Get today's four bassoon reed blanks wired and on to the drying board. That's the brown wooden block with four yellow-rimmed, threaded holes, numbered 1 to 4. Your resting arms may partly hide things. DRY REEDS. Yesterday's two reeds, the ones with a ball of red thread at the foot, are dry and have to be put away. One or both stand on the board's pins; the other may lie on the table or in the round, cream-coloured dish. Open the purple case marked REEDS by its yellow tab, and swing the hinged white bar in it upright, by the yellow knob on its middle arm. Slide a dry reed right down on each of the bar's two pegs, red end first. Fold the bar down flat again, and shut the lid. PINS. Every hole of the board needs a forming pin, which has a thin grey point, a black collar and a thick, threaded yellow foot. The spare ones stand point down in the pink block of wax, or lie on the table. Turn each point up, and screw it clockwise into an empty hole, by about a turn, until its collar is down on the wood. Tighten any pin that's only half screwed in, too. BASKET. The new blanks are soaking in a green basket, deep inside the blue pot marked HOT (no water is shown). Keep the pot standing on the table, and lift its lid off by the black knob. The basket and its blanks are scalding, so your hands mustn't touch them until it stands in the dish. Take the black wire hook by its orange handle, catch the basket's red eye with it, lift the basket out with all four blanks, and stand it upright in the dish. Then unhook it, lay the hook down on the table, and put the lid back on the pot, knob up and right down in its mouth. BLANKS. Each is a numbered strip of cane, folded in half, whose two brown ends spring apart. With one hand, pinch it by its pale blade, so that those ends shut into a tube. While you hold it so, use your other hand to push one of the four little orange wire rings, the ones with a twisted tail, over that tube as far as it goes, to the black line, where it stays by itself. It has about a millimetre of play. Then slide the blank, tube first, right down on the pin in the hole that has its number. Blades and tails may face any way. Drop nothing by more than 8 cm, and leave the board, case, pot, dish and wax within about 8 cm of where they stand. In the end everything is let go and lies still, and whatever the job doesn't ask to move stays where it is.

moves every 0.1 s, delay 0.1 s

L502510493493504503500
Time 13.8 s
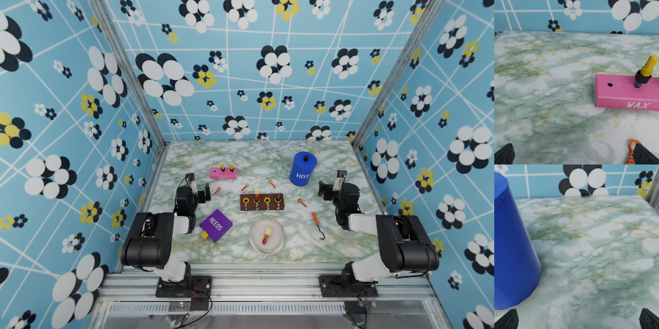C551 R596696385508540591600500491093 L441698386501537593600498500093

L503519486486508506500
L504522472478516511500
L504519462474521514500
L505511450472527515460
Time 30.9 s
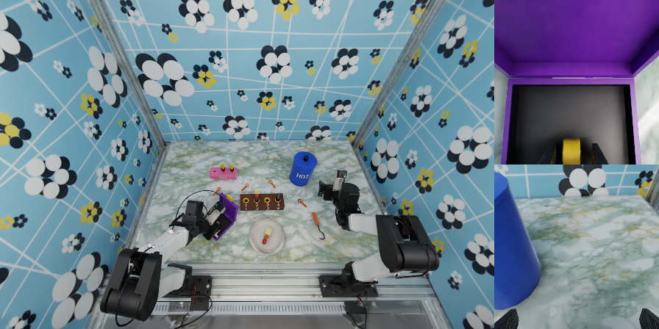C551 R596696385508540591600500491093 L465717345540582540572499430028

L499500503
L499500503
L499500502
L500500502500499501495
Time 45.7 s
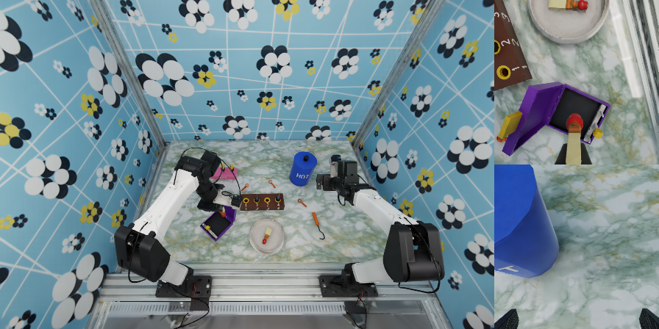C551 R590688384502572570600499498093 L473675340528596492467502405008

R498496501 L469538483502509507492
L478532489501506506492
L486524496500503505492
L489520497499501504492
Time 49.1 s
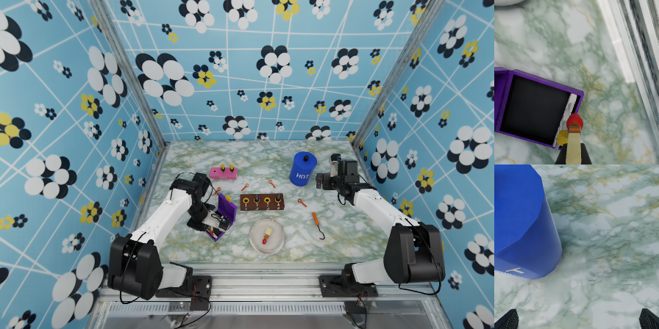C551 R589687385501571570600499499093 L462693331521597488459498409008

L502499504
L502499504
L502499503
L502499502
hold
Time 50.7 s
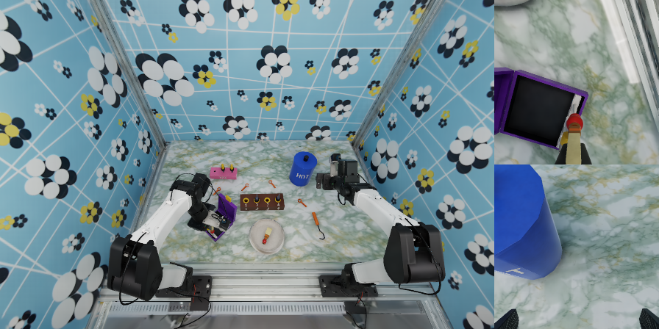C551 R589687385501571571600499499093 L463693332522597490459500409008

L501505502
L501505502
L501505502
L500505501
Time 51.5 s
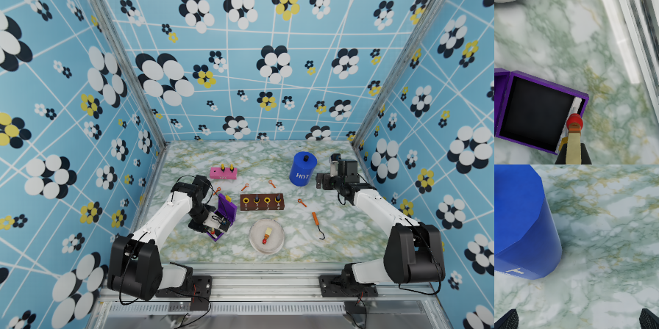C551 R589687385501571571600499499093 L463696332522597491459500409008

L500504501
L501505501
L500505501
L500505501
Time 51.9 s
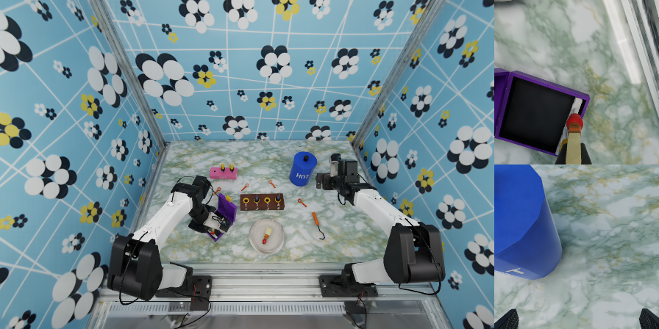C551 R589687385501571571600499499093 L463697332522597491459501409008

L500506501
L500507500
L500508500
L500508501
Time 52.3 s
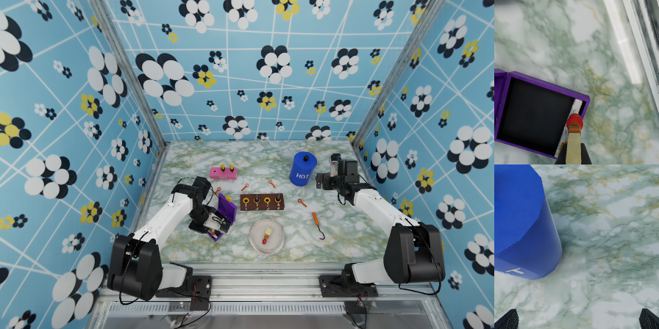C551 R589687385501571571600499499093 L463698332522597491459501409008

L500509501
L500510501
L500511501
L500510501
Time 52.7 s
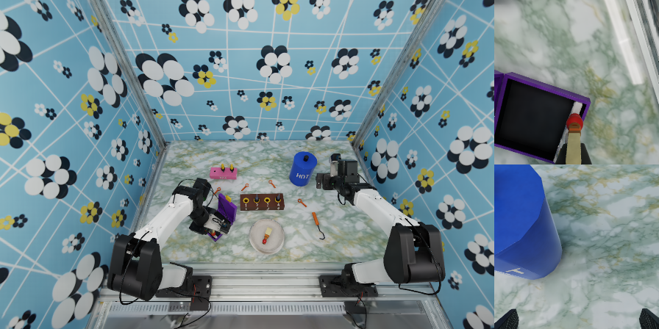C551 R589687385501571571600499499093 L463700332522597492459501409008

L500510501
L500509501
L500508501
L500507501
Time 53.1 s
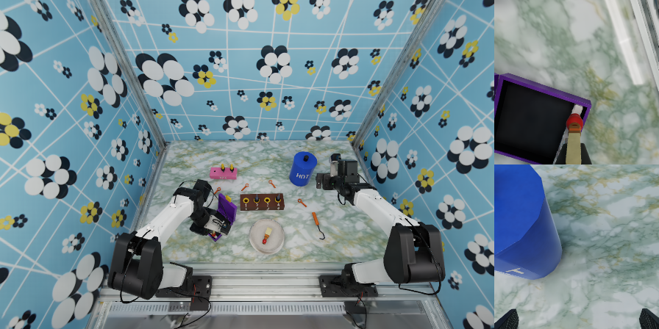C551 R589687385501571571600499499093 L463702332522597492459501409008

L500500500500500500492
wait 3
R490502496496501504500 L500500500500500500517
R480505492493502509500 L500500500500500500517
R457505485487503516500 L500500499500500500514
R440505480482504521500
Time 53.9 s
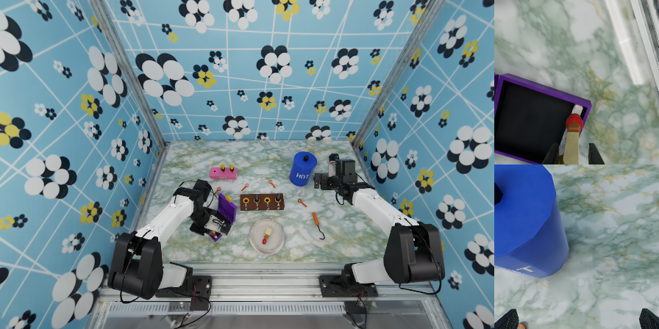C551 R585687384499573569600503499093 L463702332523597492459501409024

R424505472476506524500 L499498497499500500500
R418508464472508525500 L498495496498500501500
R420514452467511521460 L495486496
R425519443464514517460 L493478495497501501500
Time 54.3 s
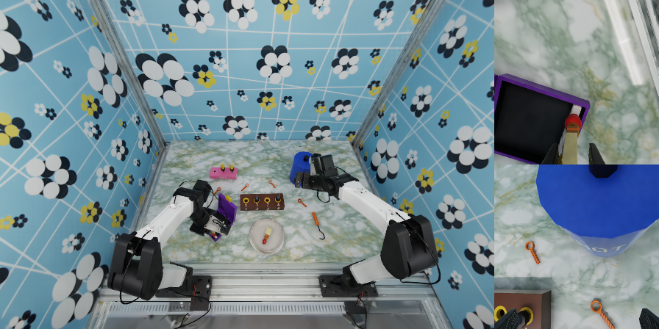C551 R559686379481581555597525497084 L462702331522597491459501409024

R435524434461517510460 L493469500
R444528428460518504480 L492465503
R456533421461520496490 L493471503500501500500
R464536416462520490500 L495478503501500500500
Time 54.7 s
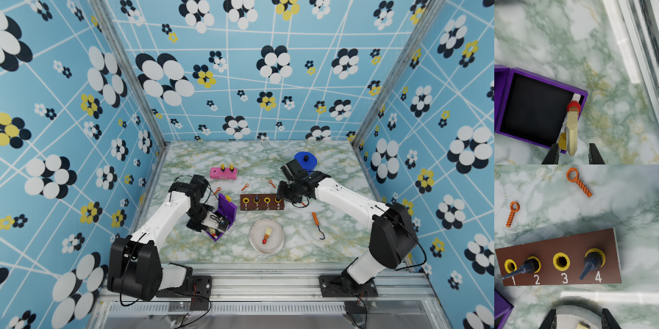C551 R532692362474592528592532480035 L461694332523597491459501409024

R476536418466519484500 L496487500
R485534424470518481500 L497492500
R495526443478514483500 L498494501
R501518458485510485500 L498494502
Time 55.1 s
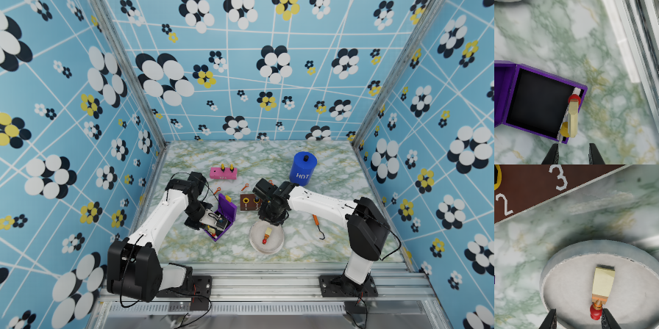C551 R518703339486599502592514463035 L460691333523597491460501409024

R507508476491507489500 L499494502
R510502487494505492500 L499494502
R512500491496503494500 L499495502
R513501492496502494500 L499498501
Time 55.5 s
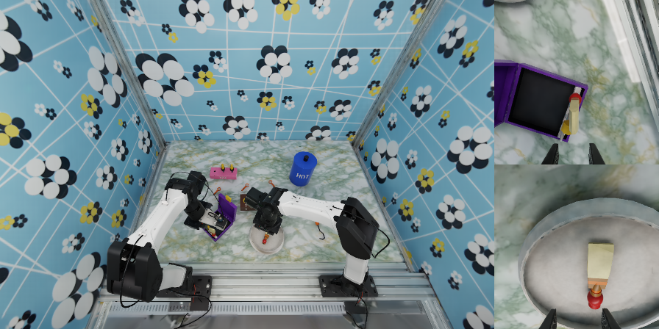C551 R516706332491600496590506457035 L460690333523597492459502409024

R513501492496502494500
R513501492496501494500
R512501493496501495500
R509500495497501496500
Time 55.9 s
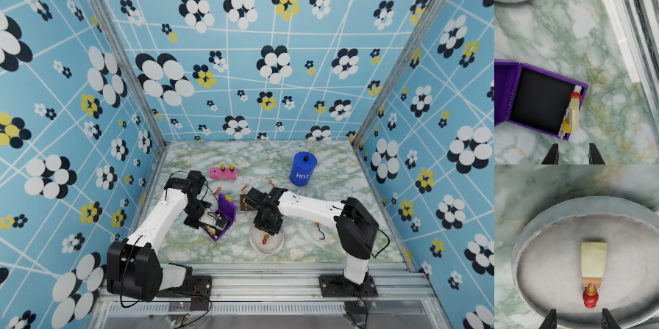C551 R517706331494600494590503456035 L460690333523597492459502409024

R506500497498500497500
R503500499
hold
hold
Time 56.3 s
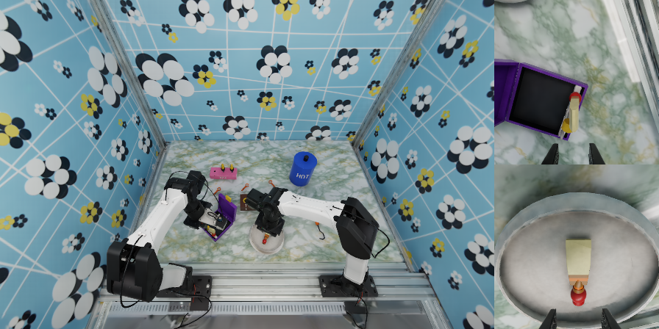C551 R519706330497600492589499455035 L460690333523597492459502409024

R499501502
R499501501
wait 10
R498502501501500501500
R496504501
R496509500501499502500
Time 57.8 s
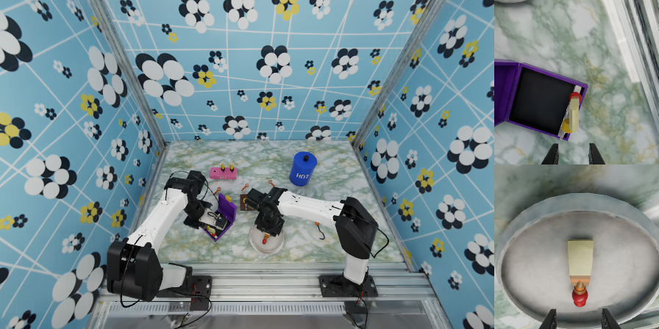C551 R519706330496600492590500455035 L460690333523597492459502409024

R497514499
R498519497
R500522494499498500500
R501523493
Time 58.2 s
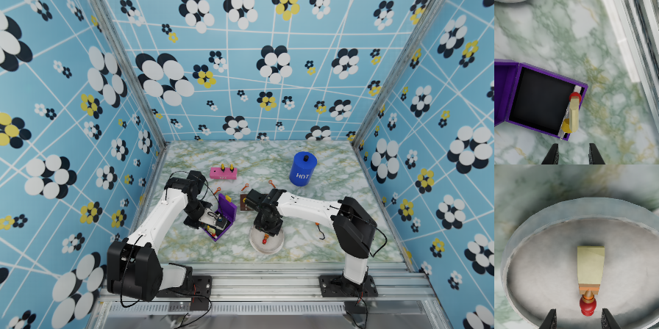C551 R517709331494600493590502456035 L460690333523597492459502409024

R501521493
R500518494
R500517493
R501513493499499499500
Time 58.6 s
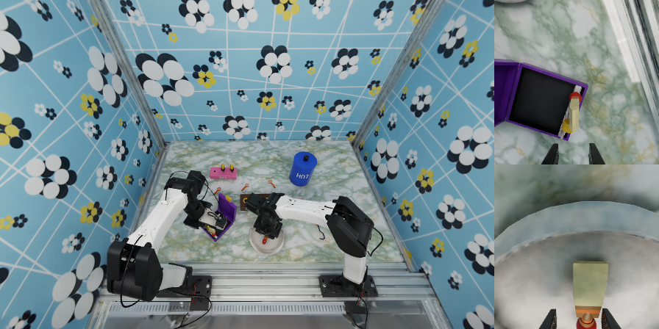C551 R518715331495600493590502456035 L460690333523597492459502409024

R503511493
R503508494
R504506494
R504505494
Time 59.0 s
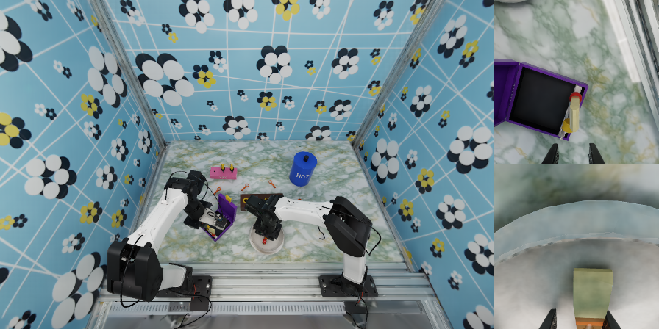C551 R517717330494600493590502457035 L460690333523597492459502409024

R504505493
R504505493
R504505493
R503503495498500498465
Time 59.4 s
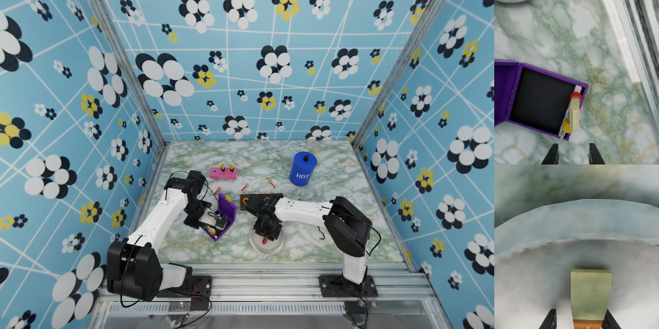C551 R518717330495600493590502457035 L460690333523597492459502409024

R503503495498500498465
R501502497499500499482
R501502497499500499482
R501502497499500499482
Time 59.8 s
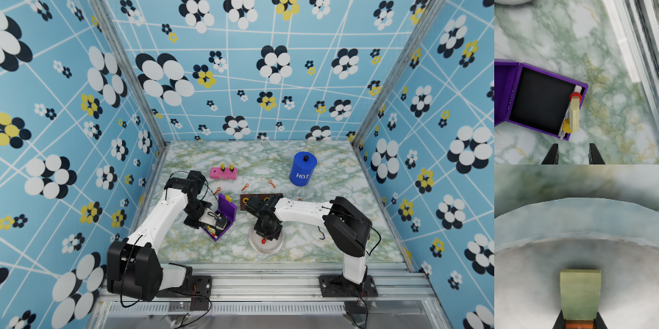C551 R518717329495600493590501457019 L460690333523597492459502409024

R501502497
R501502497
R501502497
R501502497
R501502497
R501502497
R501502497
R501502497
R503499496 L501493501499492500500
R505496495498500498490 L502487502498484500500
R504487495498499498490 L505472508498469498500
R503478495497499499490 L507461510497458497500
R494469498499493506490 L510450513497447494500
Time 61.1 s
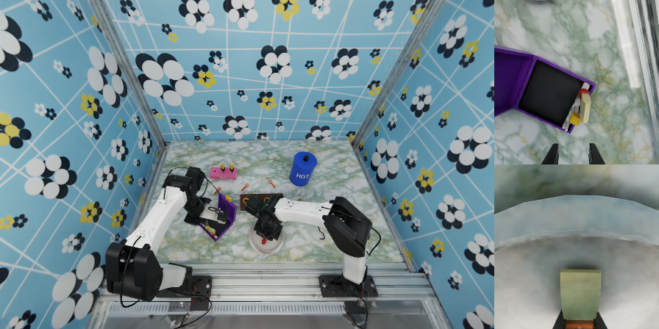C551 R519717328497600492591499458019 L461685336524597497475503403024

R483462504503488514490 L513445513496441491500
R471457511509477525490 L516447510494438487506
R461454516514469535490 L519450508492438484506
R455451522521463541490 L522457506488439482500
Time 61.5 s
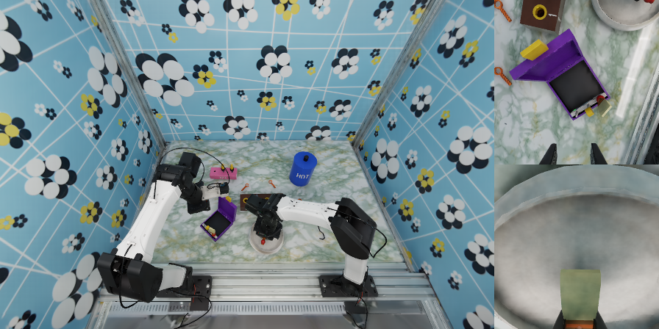C551 R515711328488599491595509470019 L463668344528595513530504405028

R453450525526461543490 L524461507487439480500
R451443532532462542490 L526470510484440479500
R449435537538463543490 L528477512482442478500
R449427539544465543490 L528486514482449480500
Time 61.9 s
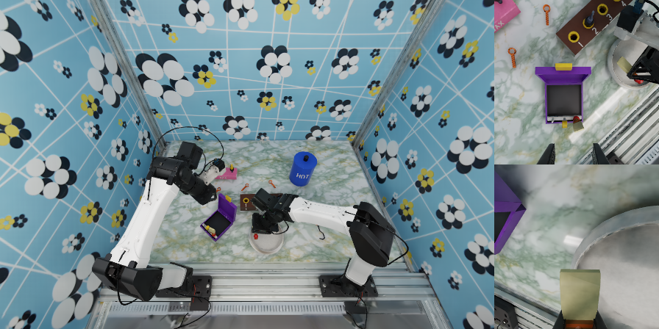C551 R505703332457590498590543509019 L469655347533592522576488437030

R451422539548467542490 L528491514484455482500
R454419538552470540490 L524499513489468486500
R457416537556472539490 L521504512493479490500
R464421533554476535490 L515505509497488494500
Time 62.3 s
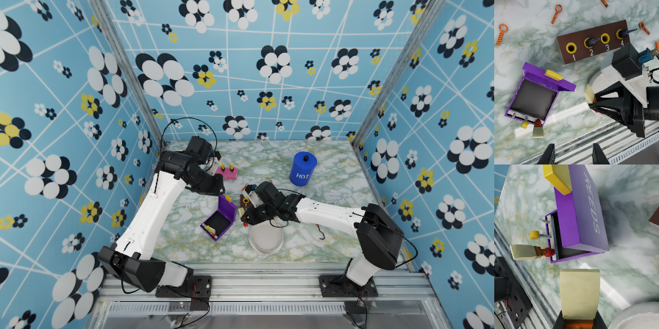C551 R493691340429569509563558552019 L476654349536591522592469475030

R470425530551480532490 L512508505498495496500
R479440523539486525490 L509508502499498498500
R486457518528491518490 L506506502
R492470512518495512490 L506504502
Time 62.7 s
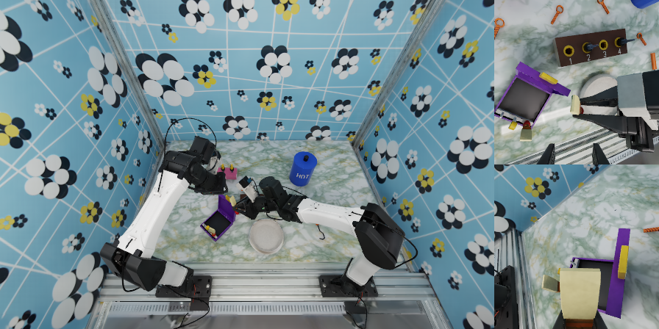C551 R486679347413546516538544582019 L478655350537590522593466483030

R495477510512497509490 L505503502
R497479509509498507490 L505503502
R498479508508499507490 L505503502
R499479509507500507490 L504502502
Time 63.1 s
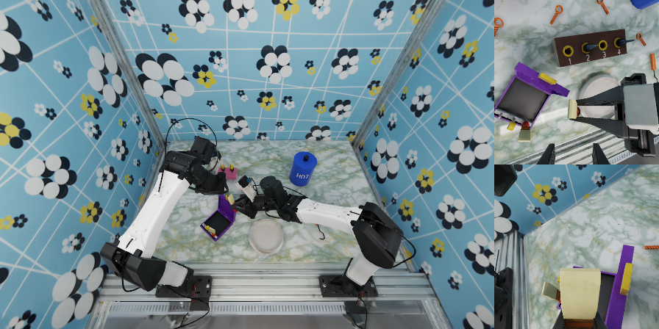C551 R485677348411542516534539586019 L478655351537590522592466483030

R498479508507500507490 L503501501
R499482507506500506490 L502501501
R499486504504500504490
R499489502502499503490
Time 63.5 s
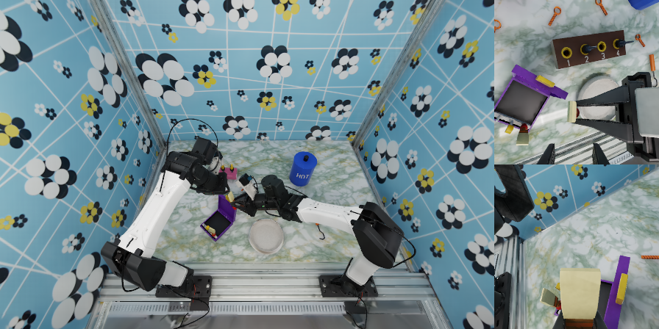C551 R484675350409538518532536588019 L479656351538590522592466482030

R500492501
R500493500
R500494500
R499494500
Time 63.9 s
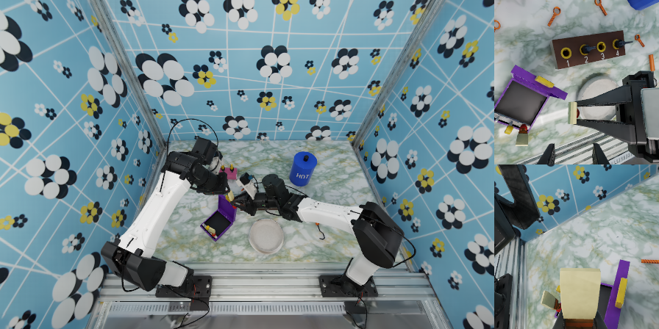C551 R484674350408536517531536588019 L479656351538590522592466482030

R499495500
R500495500
R500495500
R500495500
R500495500
R500498500
hold
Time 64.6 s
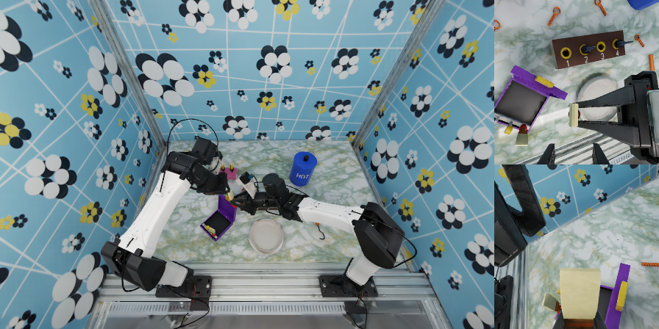C551 R484672350408535518530535588019 L479656351538590522592465482030

R500502500
R500502500
R500502500
R500502500
R500502500
R500502500 L500501502502501501500
R500503500 L501503504504502503500
R500503500 L504507506506502504500
R500503500 L505509508507503505500
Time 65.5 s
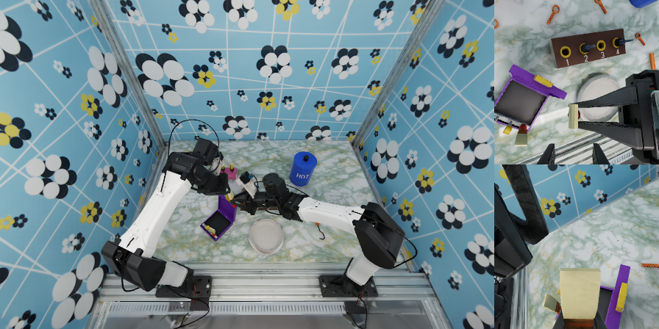C551 R484672350408535518530535588019 L480657351538590521592466481030

R500502500 L505510510507502504500
R500502500 L504510511506500502500
L503511511506500501500
L503511511505499501500
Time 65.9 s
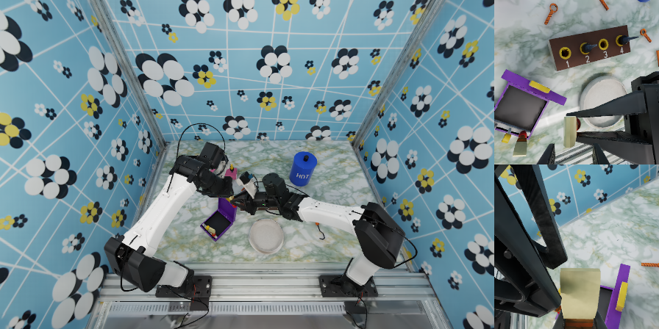C551 R484672350408535518531535588019 L482662351536591522592469478030

L503508510505499501500
L503506510504499501500
L501505508503499501500
L500504506503499501500
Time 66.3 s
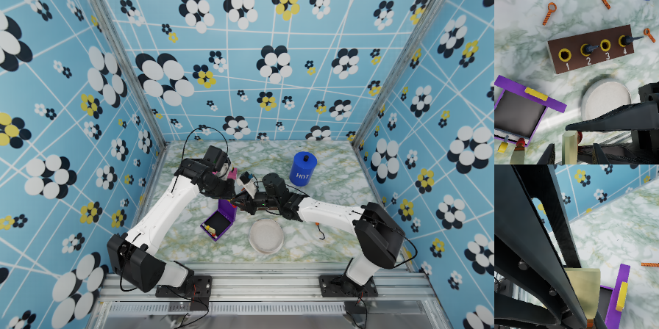C551 R484672350408535518531535588019 L484666352536591522592469477030

L499503505
L499501505
L498499506502498501500
L498498505502498501500
